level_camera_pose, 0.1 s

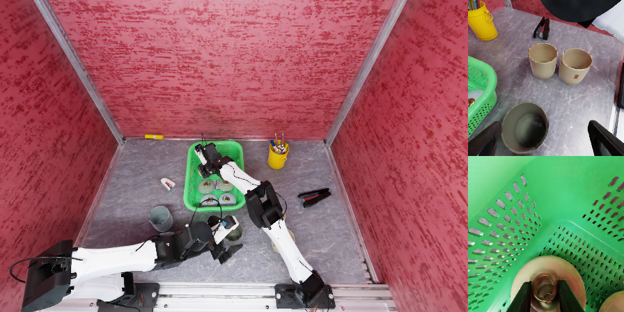R -134 880 625, -40 77 49, 77 1 63, 24. L 2 763 261, 75 51 41, 48 -1 -88, 88. Camera 923, 1 78 62, 100 -1 0
R467720406460577549577501563024 L500691315575551541548499412088

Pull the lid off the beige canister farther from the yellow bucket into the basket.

R467720406460578549577501563014 L500691315575551541548499412089
